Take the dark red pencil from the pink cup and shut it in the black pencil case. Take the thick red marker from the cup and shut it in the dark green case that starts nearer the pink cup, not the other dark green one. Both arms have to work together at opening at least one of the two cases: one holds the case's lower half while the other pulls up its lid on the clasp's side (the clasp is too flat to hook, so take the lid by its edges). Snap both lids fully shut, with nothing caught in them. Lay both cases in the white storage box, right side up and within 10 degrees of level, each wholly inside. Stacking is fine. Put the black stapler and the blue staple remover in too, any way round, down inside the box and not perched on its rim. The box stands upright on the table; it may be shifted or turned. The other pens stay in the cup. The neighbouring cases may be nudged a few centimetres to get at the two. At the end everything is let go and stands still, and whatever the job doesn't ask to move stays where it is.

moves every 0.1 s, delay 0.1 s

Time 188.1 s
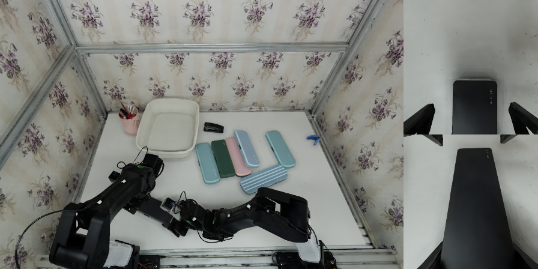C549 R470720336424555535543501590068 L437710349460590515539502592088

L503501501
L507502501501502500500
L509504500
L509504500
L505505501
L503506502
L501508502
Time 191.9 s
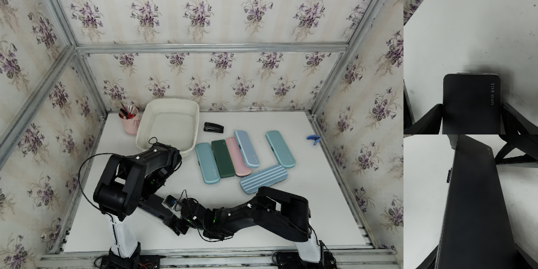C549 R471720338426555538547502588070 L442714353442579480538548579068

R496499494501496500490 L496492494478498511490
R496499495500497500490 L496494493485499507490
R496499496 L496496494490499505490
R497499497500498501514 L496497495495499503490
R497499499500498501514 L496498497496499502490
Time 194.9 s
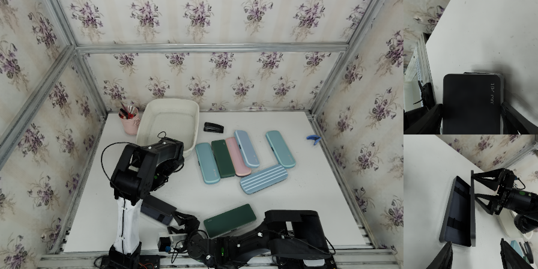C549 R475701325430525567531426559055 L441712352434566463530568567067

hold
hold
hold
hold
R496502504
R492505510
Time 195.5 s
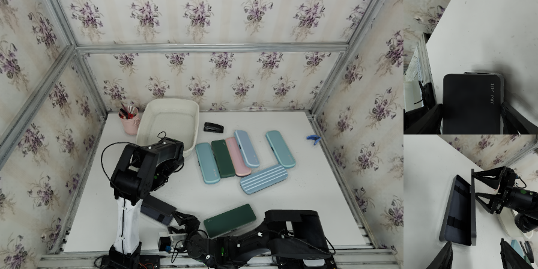C549 R475702325431525567531426559055 L441712351434565463530568567067

R489507513
R486506512
R483500507501497502500
R484494503501497504500
R485493502501497504500
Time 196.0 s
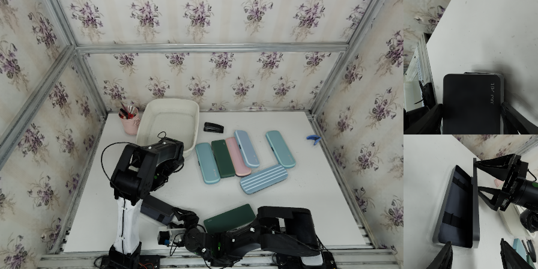C549 R474707330433528568529425559055 L441712351434565463530568567067

R487494503501497504500
R487496504501498503500
R486496505501498503500
R486496504501498503500
R488495502501497503500
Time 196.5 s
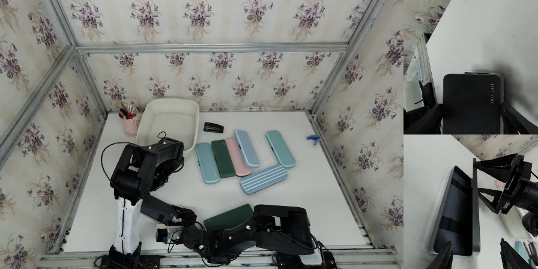C549 R472707333433528568529425559055 L441712351434565463530568567067

R490494500501497503500
R491493498501497503500
R491493498501498503500
R491493498501498503500
R491493498501498503500
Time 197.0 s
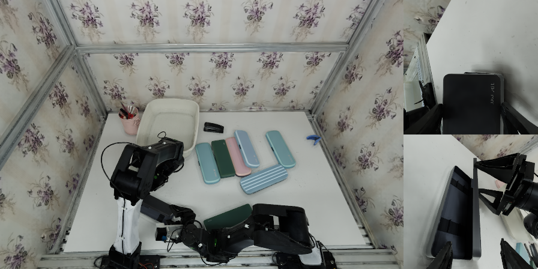C549 R472708333432528568529425560055 L441712351434565463530568567067

R492494498501498503500
R495496498
R498498499
hold
hold
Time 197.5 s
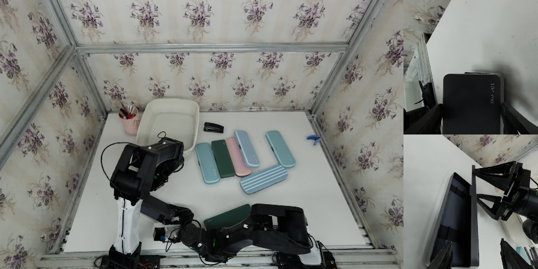C549 R470706333430525567530425559055 L441712351434565463530568567067

hold
hold
R500500500500500500460
R500500500500500500460
R500500500500500500465
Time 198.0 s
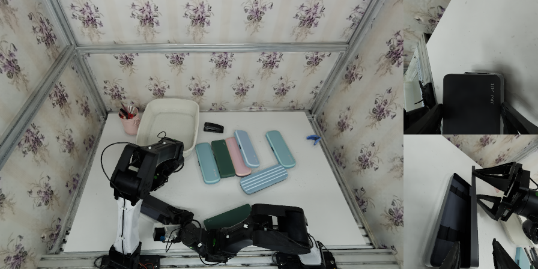C549 R470706333430525567530425559026 L441712351434565463530568567067

R500500500500500500485
R501499502500501501493
R501499501500501501493
R501499501500501501493
hold
L500500501500500500517
L499500501500500500517
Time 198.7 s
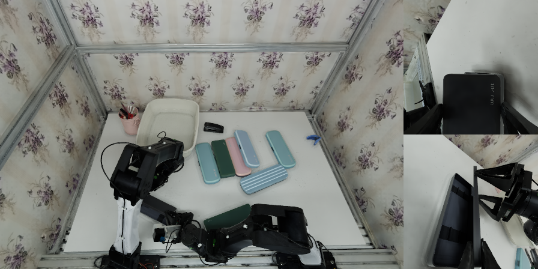C549 R469706332430526566529425560008 L441712351434565463530568567068

L500500501500500500516
hold
L507494504505500500500
L513487508509500499500
L502475510518502499500
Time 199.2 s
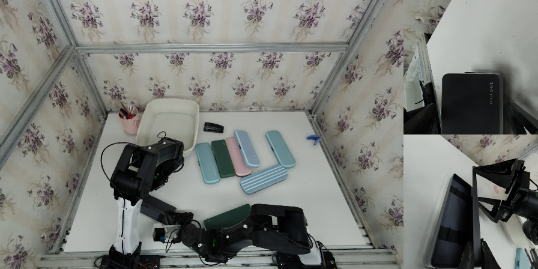C549 R469706333430525567530425559008 L441711351434566463530568567083

L489466511525504498500
L464462512527508499489
L447464517526511501489
R501498502495500501493 L449472541524513503487
R502495503491500503493 L461478565524516504493
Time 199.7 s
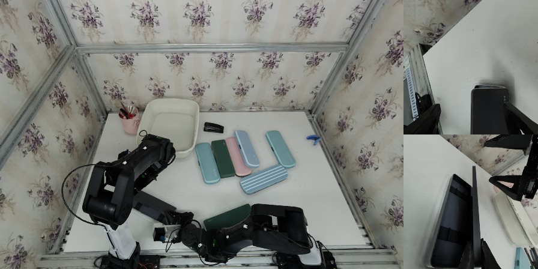C549 R469706333430525567531426560008 L432697352435575487537546581072

R504491506483499507493 L476483588524519505489
R504485508476498511494 L483482601525519504492
R505483508471497513494 L486478609527519504489
R505485506469496515494 L487478611527518504493
R505490502468494515494 L487478610527517504489
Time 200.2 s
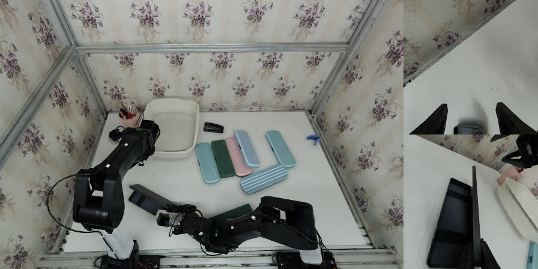C549 R471703339429530563541444572008 L423690379435574518552526582055

R505494500467493515494 L487476611528517504492
R504496500466493515494 L488473613530517503489
R503494500466493516494 L489472613531517502493
R502494497471493515494 L490470613531518502489
R501493494476493513494 L491468612532518502492
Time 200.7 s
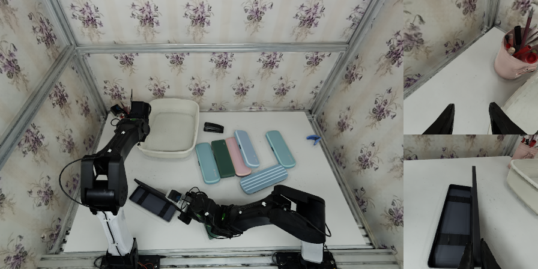C549 R475703345422537551548484586008 L418685413439564547566508575038

R499493490484493509494 L489473603529516502492
R498492488490493505493 L488479593527514501500
R498492487494494503493 L487490572520510501500
R499492489497494502493 L487498555516507501500
R500492490498495501493 L492497536512505501500
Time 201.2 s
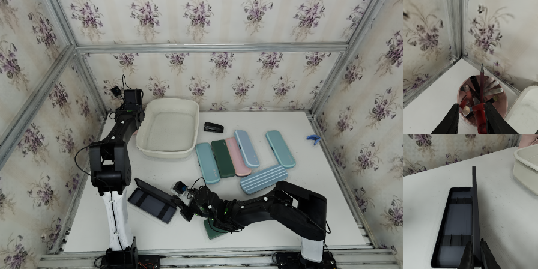C549 R475703346418538544548502588008 L413683443447552567575493565029

R500492491499495501493 L496492526511504501500
R500493492499496501493 L498487521511503501500
R500495496 L498485520512502501500
R500498498 L497486519511502500500
L497488518511502500500
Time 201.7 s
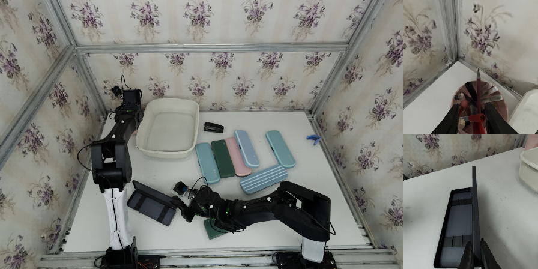C549 R475701343416537539544504590008 L412684447449551569577492563029

L497489516510501500500
L497491512508501501500
L499491509506500501500
L500491506505500501500
L500492503504500500500
